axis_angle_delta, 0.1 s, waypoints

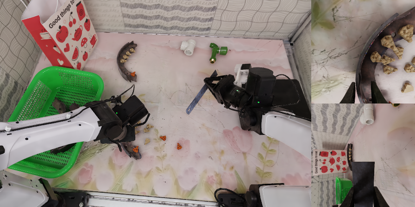R 374 -196 122, 69 56 -46, -20 -46 -86, 26. L 219 109 44, 23 7 -97, 11 -99 -4, 24. Camera -3 -23 711, 45 2 -89, 1 -100 -2

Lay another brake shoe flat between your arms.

right position: 0.0 0.1 0.0; rotation: 0.00 0.17 -0.99 0.6; gripper: 0.0
left position: -1.3 0.3 1.7; rotation: 0.07 0.17 -0.98 41.2; gripper: 2.4
